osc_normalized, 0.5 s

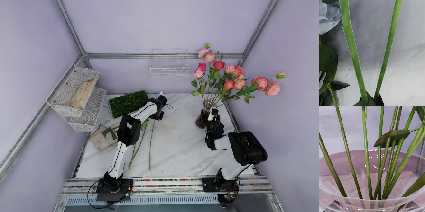R 421 -289 165, 100 -5 2, -5 -100 -3, 68. L 446 73 48, 26 6 -96, -23 -96 -12, 10. Camera -119 58 888, 63 -1 -78, -1 -100 1

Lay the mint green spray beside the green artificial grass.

[0.004, -0.012, 0.004, -0.010, 0.000, -0.017, 0.43, 0.004, 0.006, -0.026, -0.001, 0.003, 0.001, 0.22]
